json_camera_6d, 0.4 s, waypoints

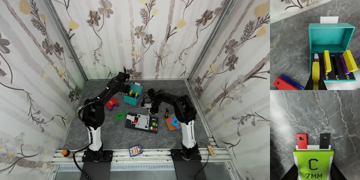R 168 188 1001, 0 63 77, 19 -76 62, 54. L -74 -6 961, 23 13 97, 92 29 -26, 10. Camera 908, 0 -63 -78
{"right": {"position": [0.168, 0.188, 1.001], "rotation": [-0.982, -0.150, 0.118, 0.191, -0.760, 0.621], "gripper": 0.054}, "left": {"position": [-0.074, -0.006, 0.961], "rotation": [0.314, -0.948, 0.048, 0.921, 0.292, -0.257], "gripper": 0.010}}

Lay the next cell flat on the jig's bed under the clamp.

{"right": {"position": [0.159, 0.161, 0.960], "rotation": [-0.982, -0.150, 0.118, 0.191, -0.760, 0.621], "gripper": 0.048}, "left": {"position": [-0.074, -0.013, 0.949], "rotation": [0.314, -0.948, 0.049, 0.921, 0.292, -0.257], "gripper": 0.003}}
